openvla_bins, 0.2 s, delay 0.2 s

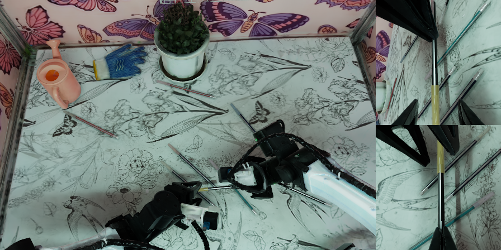R 125 159 825, -56 40 73, -9 -90 42, 6. L 25 177 825, 64 -28 72, 4 94 33, 47. Camera 893, -1 -42 -91

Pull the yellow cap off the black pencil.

128 128 128 128 128 128 0 128 128 128 128 128 128 126
